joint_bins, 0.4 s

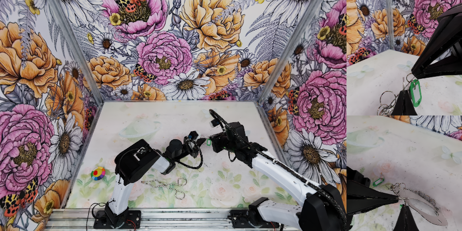R joints 25 70 46 -16 -6 -2, 321 -135 170, 65 41 -63, 51 -86 -3, 1. L joints -46 118 47 70 14 -1, 329 -99 139, 50 -86 -1, -86 -50 1, 2. Camera -138 58 886, 65 0 -76, 0 -100 0

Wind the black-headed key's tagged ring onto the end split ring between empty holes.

128 132 130 130 128 127 0 128 128 128 128 128 128 0
